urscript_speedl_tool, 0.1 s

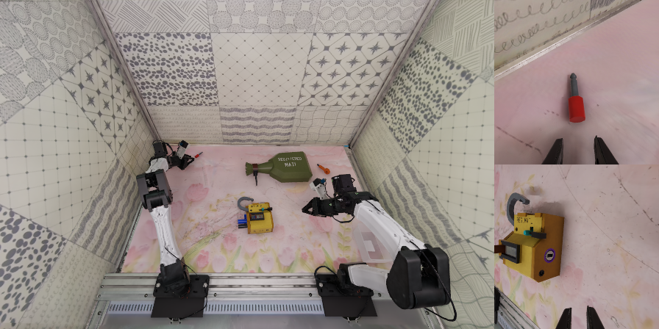R 245 756 378, -60 76 24, 80 58 17, 14. L -320 855 745, 55 54 64, 76 0 -65, 26. Camera 882, 0 77 63, 100 0 0

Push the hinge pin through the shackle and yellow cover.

speedl(in_tool([0.000, 0.000, 0.000, 0.00, 0.00, 0.00]), a=5) # right
rq_move(220) # right
speedl(in_tool([0.005, 0.001, -0.001, 0.00, 0.00, 0.00]), a=5) # left
rq_move(179) # left
